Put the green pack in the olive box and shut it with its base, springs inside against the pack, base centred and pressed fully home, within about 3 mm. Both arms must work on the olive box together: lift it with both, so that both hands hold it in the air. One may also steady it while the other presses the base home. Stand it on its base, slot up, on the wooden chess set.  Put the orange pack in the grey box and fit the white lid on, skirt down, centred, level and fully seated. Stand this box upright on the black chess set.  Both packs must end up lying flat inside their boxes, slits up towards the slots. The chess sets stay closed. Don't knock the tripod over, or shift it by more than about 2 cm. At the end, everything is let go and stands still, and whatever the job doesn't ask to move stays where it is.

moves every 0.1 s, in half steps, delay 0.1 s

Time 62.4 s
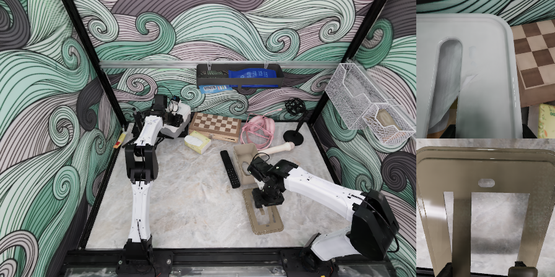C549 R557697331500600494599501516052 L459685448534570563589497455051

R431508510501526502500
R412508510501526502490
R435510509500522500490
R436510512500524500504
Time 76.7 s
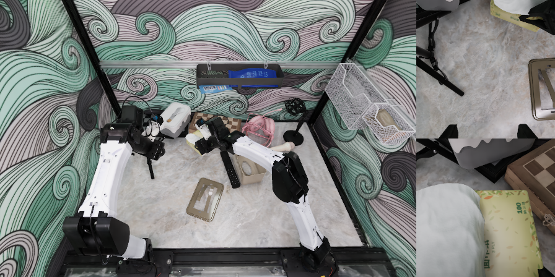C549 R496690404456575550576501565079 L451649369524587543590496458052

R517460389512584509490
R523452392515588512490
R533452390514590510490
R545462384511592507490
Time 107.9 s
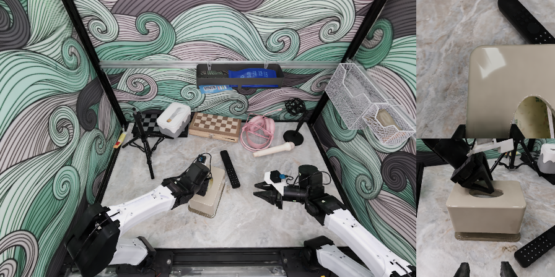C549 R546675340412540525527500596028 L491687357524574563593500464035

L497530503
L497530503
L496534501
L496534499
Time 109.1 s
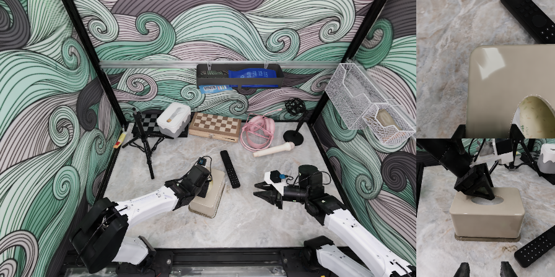C549 R546675340412540525527500596028 L491692358523575562594501465035

L497504499
L497504499
L499504496
L499502498
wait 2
L499504498
L499508498
L501512496
L502514495501502502490
L502516493
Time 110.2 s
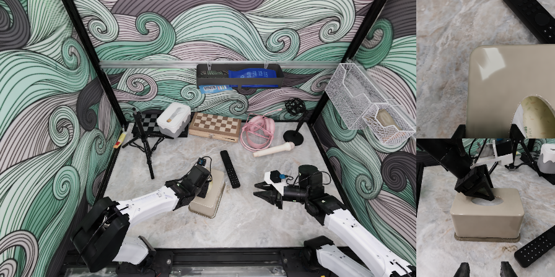C549 R546675340412540525527500596028 L491693358522575562594500466035

L498516494499502504490
L497518492498502505490
L495520491496502508490
L495520491496502508490
L495520491496502508490
L495520491496502508490
L495520491496502508490
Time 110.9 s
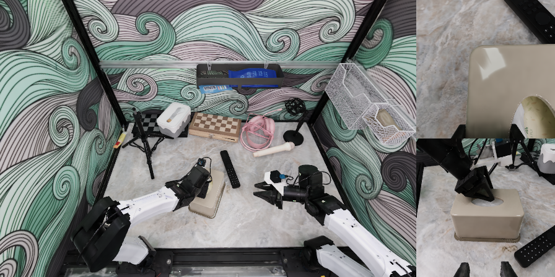C549 R546675340412540525527500596028 L491693358522575563594500466035

L495520491496502506490
L495520491496502506490
L495520491496502506490
L495520491496502506490
L495518491496502506490
L495518491496502506490
L495518491496502506490
L495518491496502506490
L495518491496502506490
L494522489495502508490
L491524488491502510490
L491528488488502513490
L491530486484502514490
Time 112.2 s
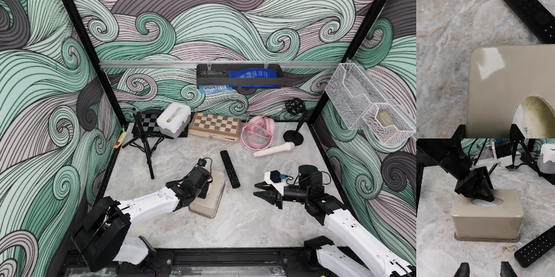C549 R546675340412540525527500596028 L491694358522575563594501466035

L488530485486502514490
L488528483487502511490
L488526483489502510490
L488526483489502510490
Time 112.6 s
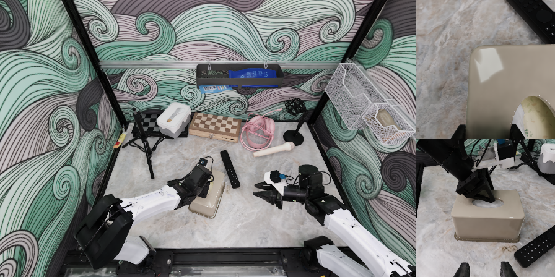C549 R546675340412540525527500596028 L492694358521576562594502466035

L488526483489502510490
L488526483489502510490
L488526483489502510490
L488526483489502510490
L488526483489502510490
L488526483489502510490
L488526483489502510490
L488526483489502510490
L488526483489502510490
L488526483489502510490
L488526483489502510490
L491518486492502507490
L495512491495500504490
L497506492496500501490
L501498496500500500490
L501484496
L501470496
L501442496
L501416496
L501400497
L503388503506500494490
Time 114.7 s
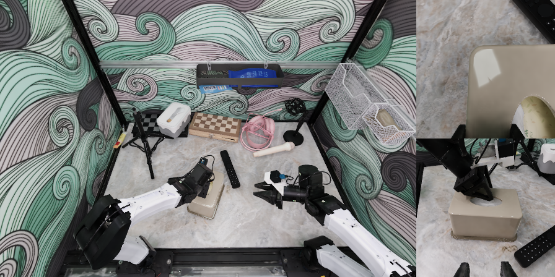C549 R546675340412540525527500596028 L491691357518579559594504465035

L506396506509500490490
L506410506509500490490
L506432504507500491490
L506442506509500490490
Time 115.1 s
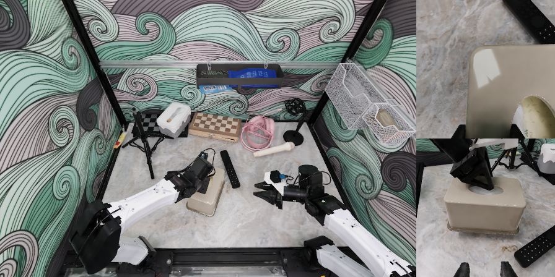C549 R546675340412540525527500596028 L491683357517580558594505465035

L509444507511500490490
L512442510512500487490
L513440512512500487490
L514440514514500486490
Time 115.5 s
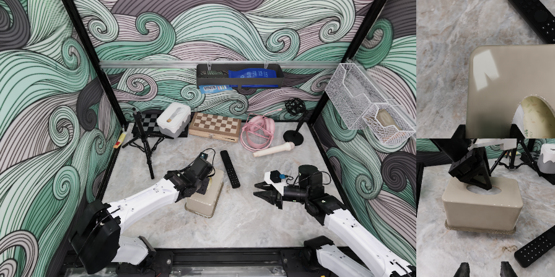C549 R546675340412540525527500596028 L490683356516581557594506465035

L513444512512500487490
L510464509509500490490
L506484504504500494490
hold
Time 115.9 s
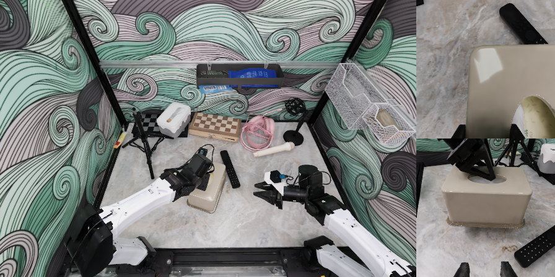C549 R546675340412540525527500596028 L492676357520577561594503465035

L503502501
L503502501
L503502501
hold
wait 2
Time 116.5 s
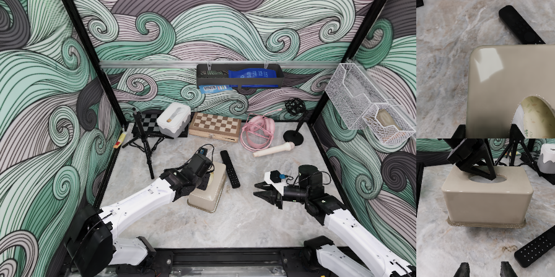C549 R546675340412540525527500596028 L492676357521576561594502465035

L500504500
L500506500
L497506499
L497506499
L497506499
L499506498
L483498547504498499490
L466490595507498495490
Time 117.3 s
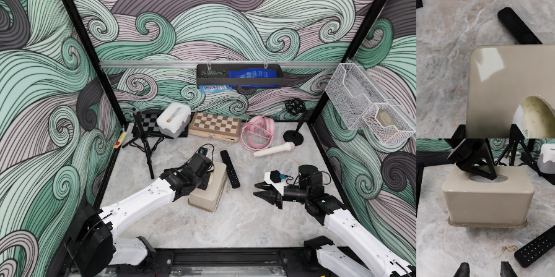C549 R546675340412540525527500596028 L492676358522576562594501465035

L456480637512498493490
L462466654516502492490
L481450654521508488490
L486442656525512487490
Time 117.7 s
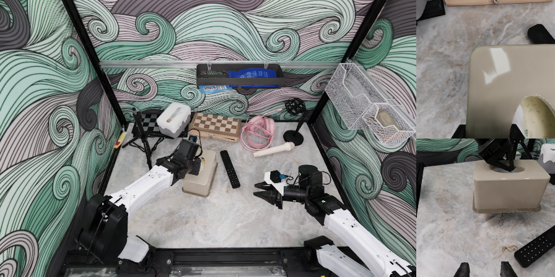C549 R546675340412540525527500596028 L482677376518575564596500473035

L485446652525512487490
L482452651523512487490
L488458643520510491490
L496462637518510491490
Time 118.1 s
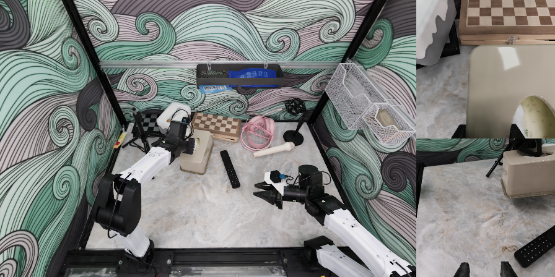C549 R546675340412540525527500596028 L476673399522568570596496473035

L508472623516510492490
L517482611514510493490
L525492599511510496490
L533498592508508497490
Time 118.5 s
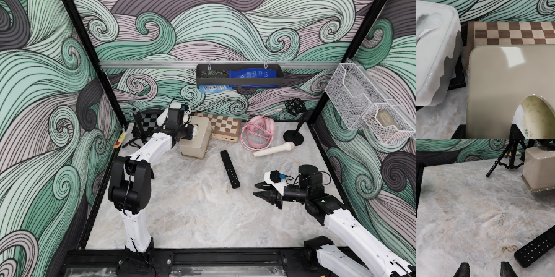C549 R546675340412540525527500596028 L476672418526564573596494472035

L533496586508508499490
L529496579506506500490
L526500571504506501490
L523502568504504499490
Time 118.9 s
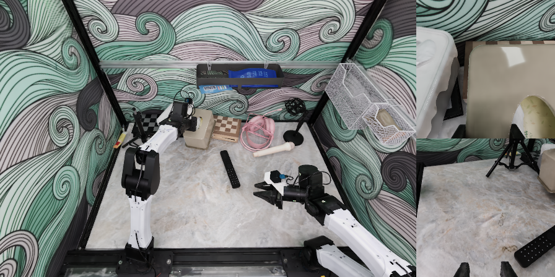C549 R546675340412540525527500596028 L479673432527560575595494471035

L521506565
L521506563502504499490
L521508558501504502490
L519510553
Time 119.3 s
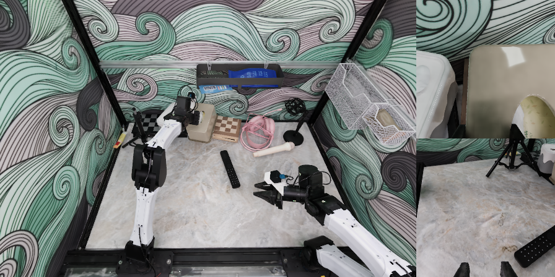C549 R546675340412540525527500596028 L482673444527558577595494470035

L513510531
L507512512497504503490
L504510499497504503490
L504504499
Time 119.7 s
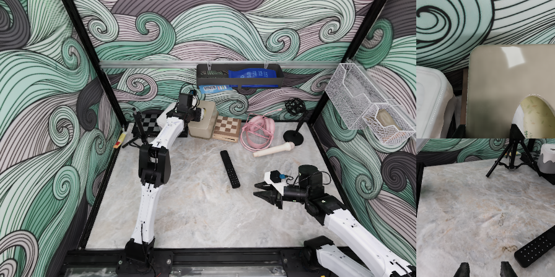C549 R546675340412540525527500596028 L483675449527558577595494470035

L504502501
L504502501
L504502501
L504502501
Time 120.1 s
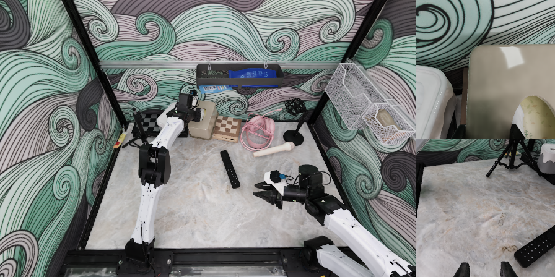C549 R546675340412540525527500596028 L483675449527558576595495470035

L504502501
L504502501
hold
hold
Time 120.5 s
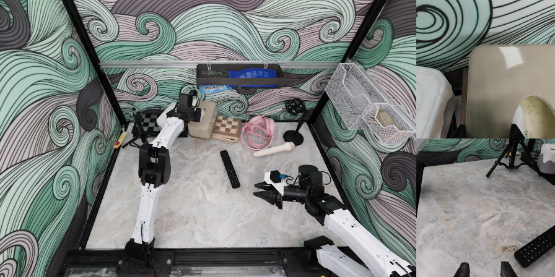C549 R546675340412540525527500596028 L484675449528558576595495469035

L504506511499500503490
L506510523500500506490
L506514523499500509490
L502522512497500510490
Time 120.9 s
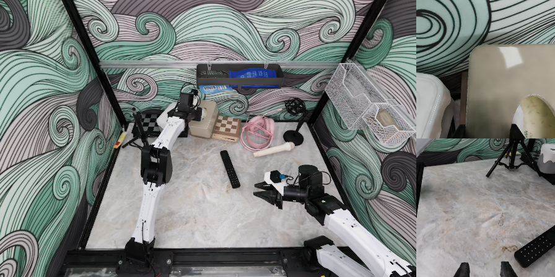C549 R546675340412540525527500596028 L485675452528558577595496468035

L496528499493498511490
L492528496493496511490
L491514499497496510490
L492506501500496506490
